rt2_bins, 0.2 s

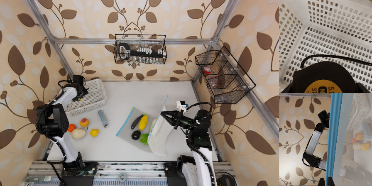R 208 -176 314, 44 90 -3, -1 -3 -100, 3. L 466 409 140, 42 43 -80, 71 -70 -1, 70. Camera -114 -57 882, 63 1 -78, 0 -100 -1

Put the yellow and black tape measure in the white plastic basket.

0 128 128 128 128 128 128 253 127 140 117 127 128 140 77
